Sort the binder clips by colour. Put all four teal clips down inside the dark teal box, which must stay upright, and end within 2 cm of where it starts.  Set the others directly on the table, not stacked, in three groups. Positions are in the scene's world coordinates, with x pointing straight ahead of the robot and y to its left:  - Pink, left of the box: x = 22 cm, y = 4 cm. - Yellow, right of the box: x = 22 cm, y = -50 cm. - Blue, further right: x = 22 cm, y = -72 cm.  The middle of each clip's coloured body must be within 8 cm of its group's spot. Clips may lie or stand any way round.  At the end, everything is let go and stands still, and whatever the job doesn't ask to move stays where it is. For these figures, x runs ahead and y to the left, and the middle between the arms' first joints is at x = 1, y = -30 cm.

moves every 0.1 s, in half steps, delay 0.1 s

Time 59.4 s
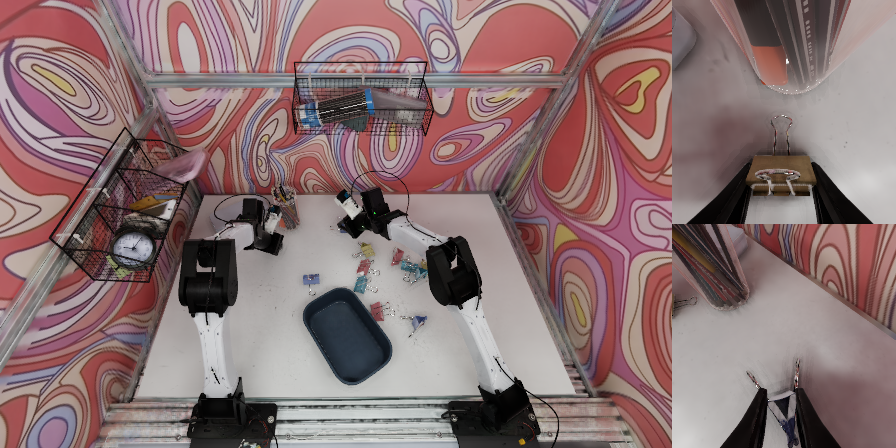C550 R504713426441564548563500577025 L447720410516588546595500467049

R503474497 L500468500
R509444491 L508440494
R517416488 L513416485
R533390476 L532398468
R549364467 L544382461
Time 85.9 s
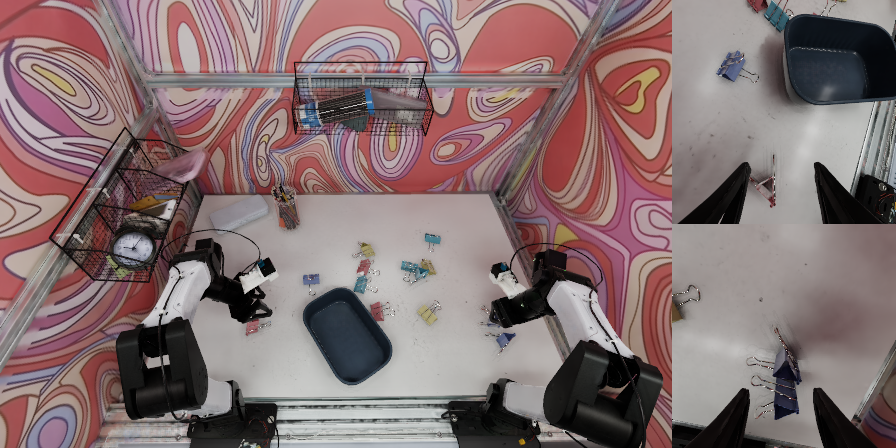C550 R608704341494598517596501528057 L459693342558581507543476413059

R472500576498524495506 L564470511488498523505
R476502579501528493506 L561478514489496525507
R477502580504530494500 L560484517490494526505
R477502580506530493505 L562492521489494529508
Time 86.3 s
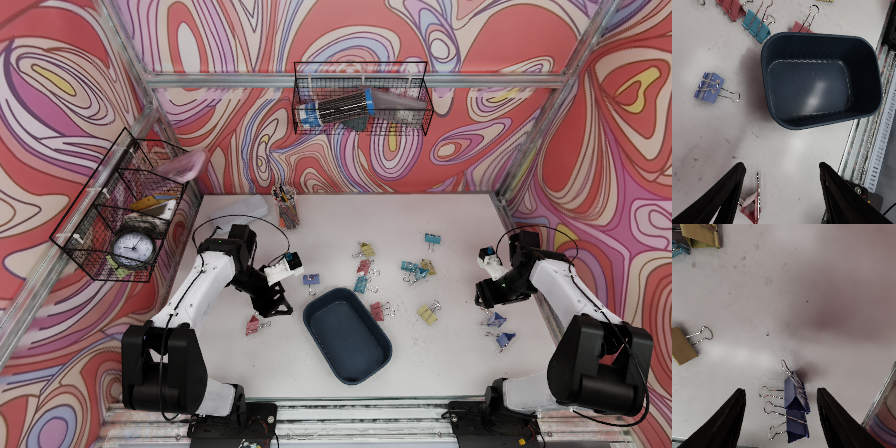C550 R603704351496599516598501521064 L471689342553585500540474412067

R476502583506530493500 L563496523491494528506
R475504586508530492505 L562498525493492529507
R475504586508530494500 L562500525496492530505
R475504586508530494500 L564500526499494531500
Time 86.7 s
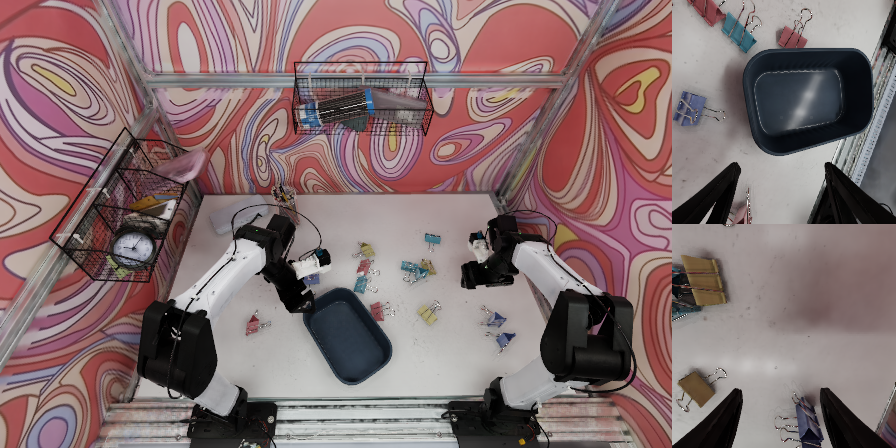C550 R597704366499598519600499509071 L486688343542590490541472413078

R476504585508530494500 L564502526500494530500
R475506586510528493500 L562504527503494531500
R474508584511528495500 L562506527505494531500
R473508582509526496500 L562508527507496530500
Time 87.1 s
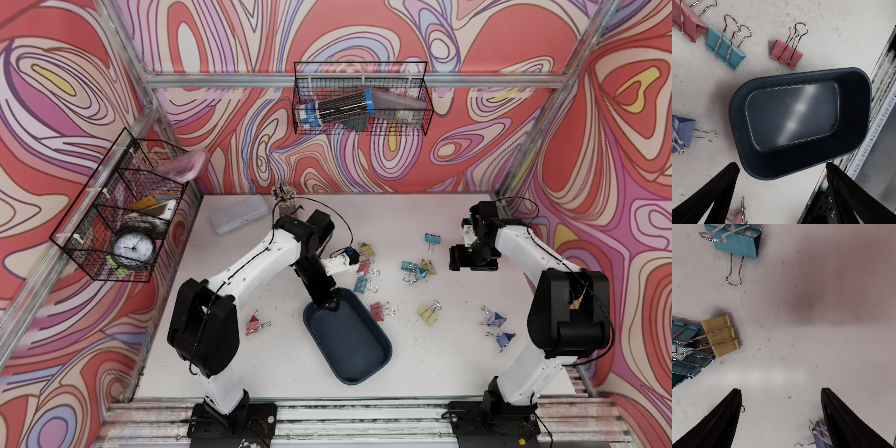C550 R593704377502598522600498498071 L498689344531594487542474413078

R472508585509526496500 L564512526509496529500
R472510585509524496500 L562516527510496526500
R471512583510524498500 L562518527510496526500
R471514578509522496500 L562522527511496526500
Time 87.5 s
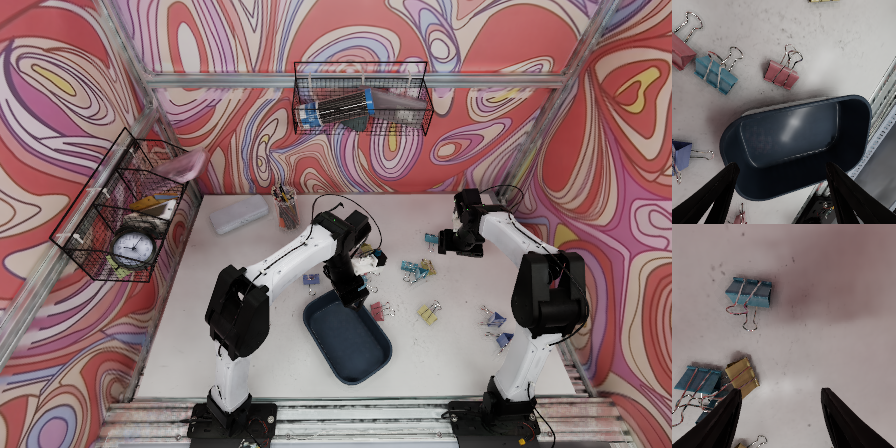C550 R588705391504596526599499488071 L511692346520597486543478412078

R472516580507522497500 L562526525513496525500
R473520578507520497500 L558534522513496525500
R475524572505518498500 L554540522514496522500
R484524542502512495500 L529528522512496517500
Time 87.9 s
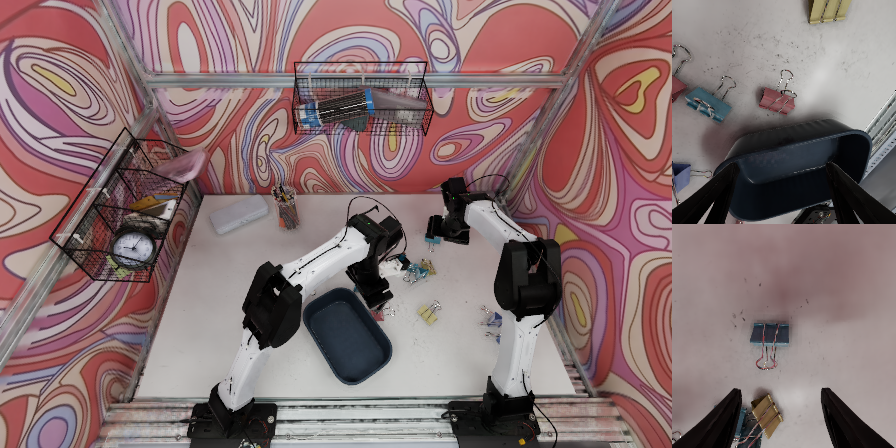C550 R583706404505595531598502479071 L524697347511599487543483411078

R491528530500510496500 L518532521513496514500
R496532519498506495500 L512532521515498513500
R495532524499504494500 L517536523514498511500
R497530517499504494500 L513528525515498509500
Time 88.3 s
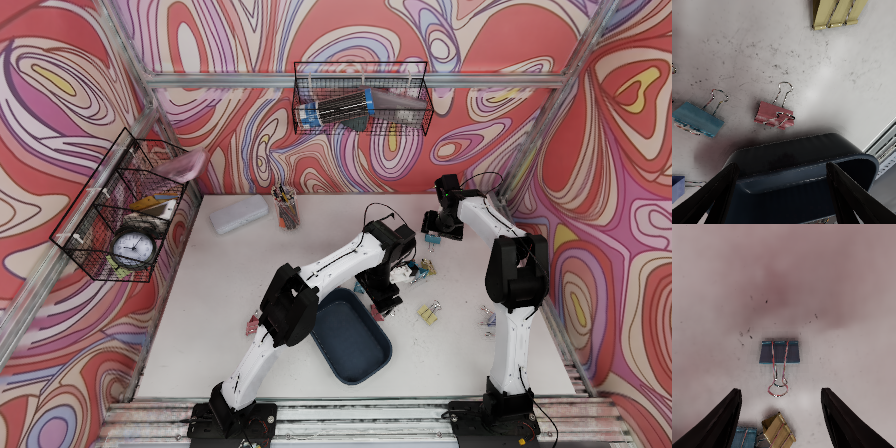C550 R582708410505595532597503475071 L528703347504599488545487412078

R498528510499502494500 L512526523513500505500
R498522510499502494500 L509520525514500502500
R499522512501502493500 L507524525514498502500
R499524512501502493500 L505528522512498503500
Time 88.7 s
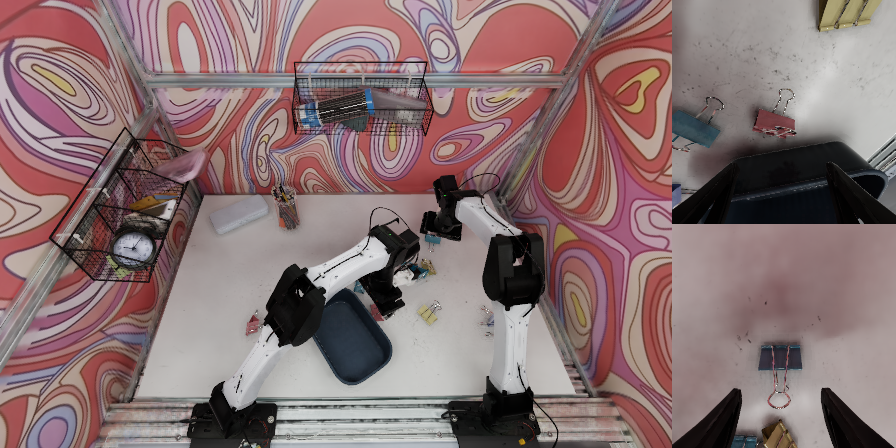C550 R582710410506595531597502475071 L530706347503599488545488411078

R500524511501502493500 L504530518512500503500
R498520510501502493500 L504530518512500503500
R500520509501502493500 L504528518512500503500
R500518509502502495500 L504524520512500503500
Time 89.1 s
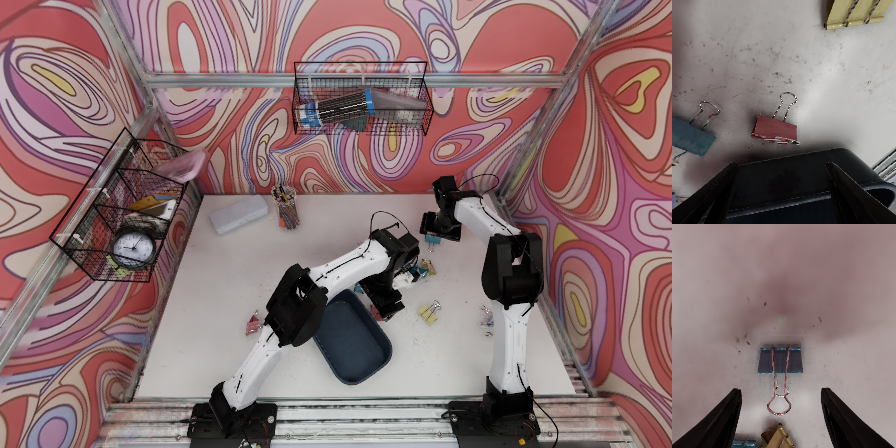C550 R582711411506595531597502475071 L530709347503599488545488412078

R500516509 L503518523512500503500
R499516507 L503516521512500503500
R499516507 L500514520511500504500
R498516505 L499514518511500504500
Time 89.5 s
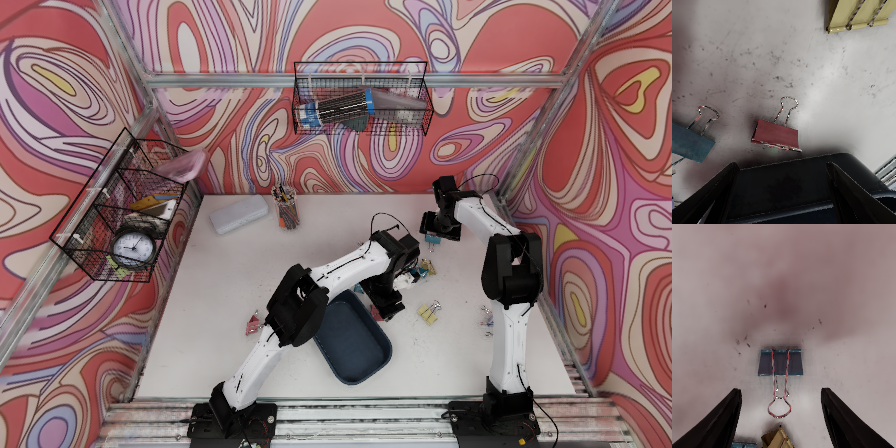C550 R582711411507595532597502474071 L530710348503599489545489412078

R498514501 L499512518511500504500
R498506501 L499512518511500504500
L499510513508500503500
L500508509
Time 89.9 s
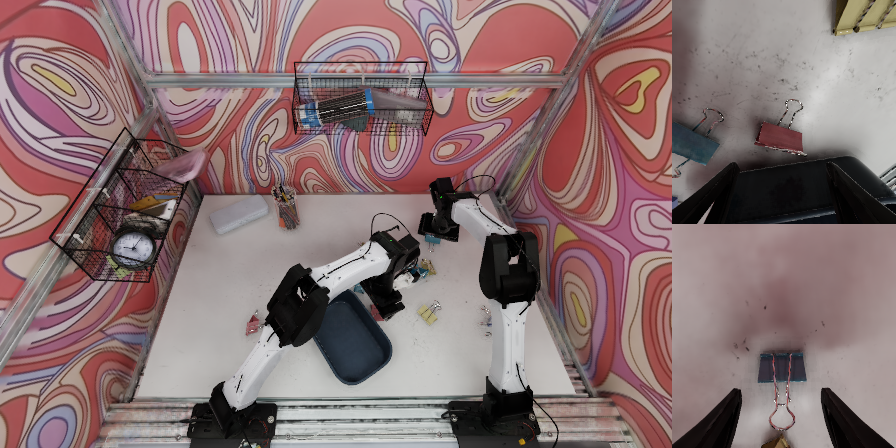C550 R581713412508594532597500474071 L530711349502600492545492411078

L498504505
hold
hold
hold
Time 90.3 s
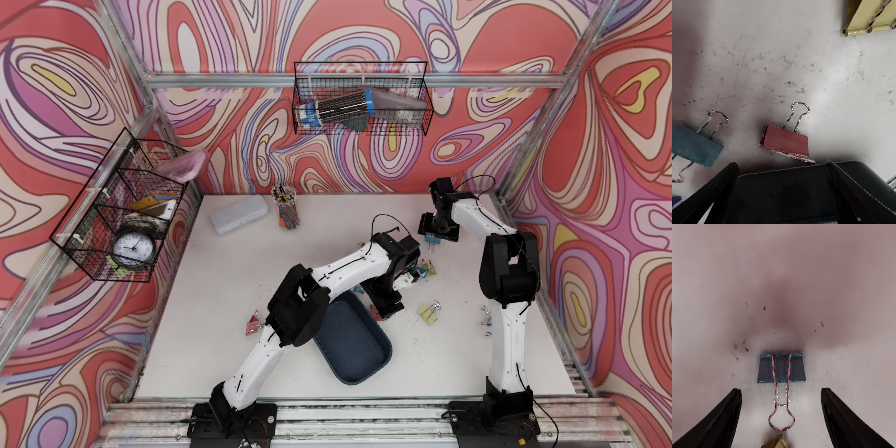C550 R581713412509594532597500474071 L530712350501600494545494411078

hold
R501514502 L501512497
R501524506 L500524496
R501530508 L499528494
R502534505 L505524496
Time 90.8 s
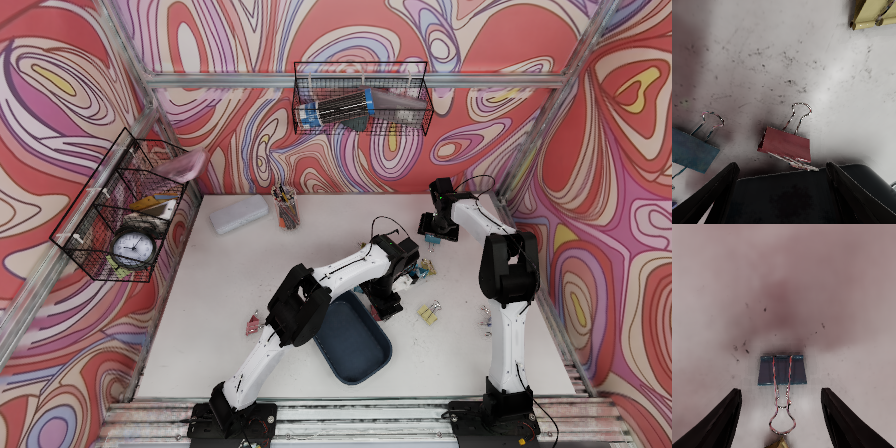C550 R581715413509594532597500474071 L529716349500600493545494411078

R502530505 L509516500
R503524507 L510514502504500494500
R505522507 L507514501
R504518505 L504508500
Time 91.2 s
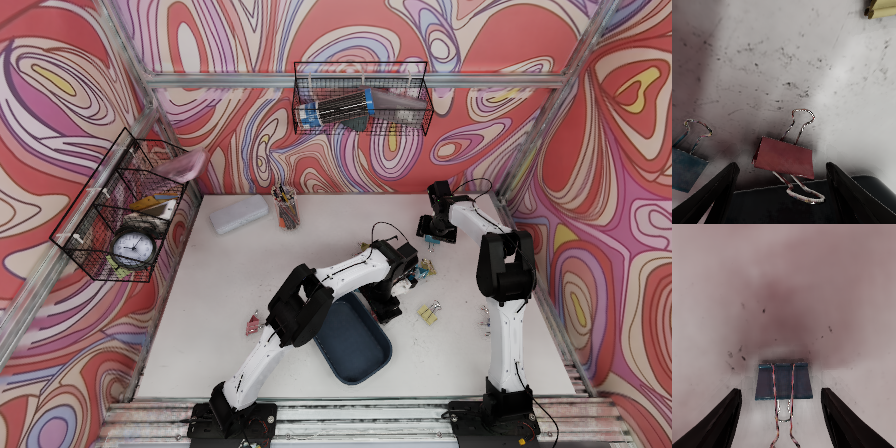C550 R581718414509594532597500474071 L529719349500600493545494411078

R504518505 L510502502
R504518505 L511502504
R506518504 L507502501
R505514502 L504498500
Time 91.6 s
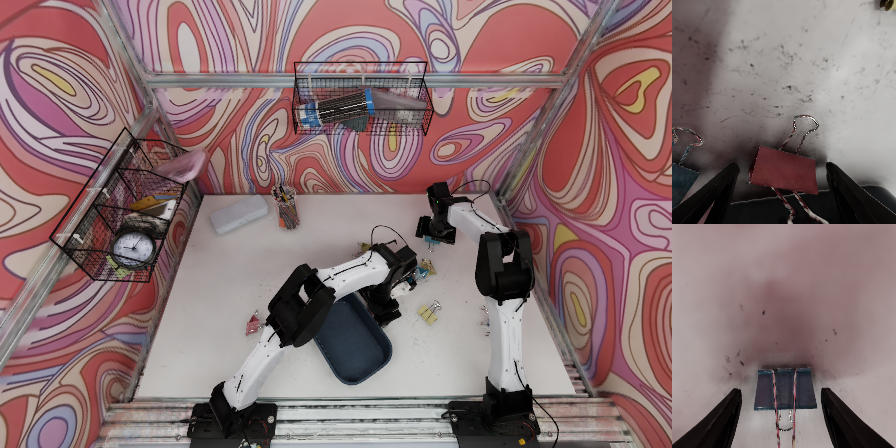C550 R581720414509594532597500474071 L530721349501600494545494411078

R505510502 L504498500
R506508499
R506508499
R506508499
R504508498
